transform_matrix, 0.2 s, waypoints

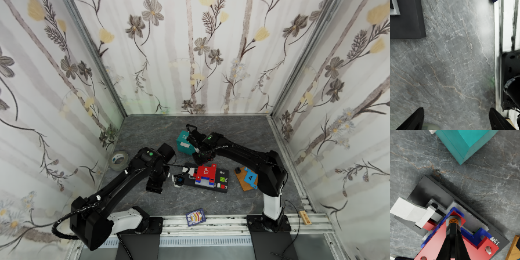R 284 10 137, 21 10 -97, 45 -89 0, 7. L 153 211 159, -1 2 -100, -98 21 1, 80. Camera -130 52 908, 63 -1 -78, -2 -100 0
right matrix: 0.868 0.453 0.205 0.284 0.441 -0.892 0.104 0.010 0.230 0.000 -0.973 0.137; gripper: 0.007
left matrix: -0.215 -0.977 -0.011 0.153 -0.977 0.215 0.016 0.211 -0.013 0.015 -1.000 0.159; gripper: 0.080

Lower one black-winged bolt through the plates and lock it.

right matrix: 0.959 0.197 0.204 0.285 0.194 -0.980 0.034 0.008 0.207 0.007 -0.978 0.136; gripper: 0.000
left matrix: -0.214 -0.977 -0.011 0.153 -0.977 0.214 0.016 0.211 -0.014 0.015 -1.000 0.158
